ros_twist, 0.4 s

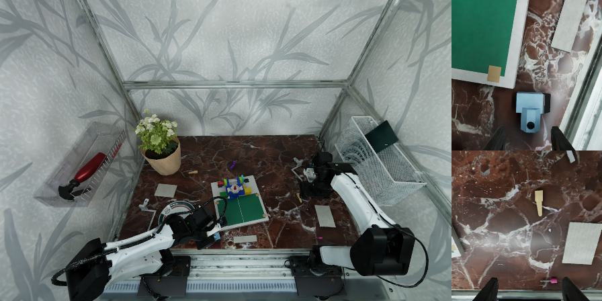R 244 -303 153, 13 0 -99, 0 -100 0, 59. L 110 122 49, 15 -40 -90, -93 -36 1, 43. Camera -125 54 902, 64 0 -77, 0 -100 -1

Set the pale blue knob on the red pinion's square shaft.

right_twist: {linear: {x: 0.000, y: 0.000, z: 0.000}, angular: {x: 0.00, y: 0.00, z: 0.00}}
right_gripper: {position: 0.060}
left_twist: {linear: {x: -0.011, y: 0.005, z: -0.050}, angular: {x: 0.10, y: 0.05, z: -0.02}}
left_gripper: {position: 0.042}
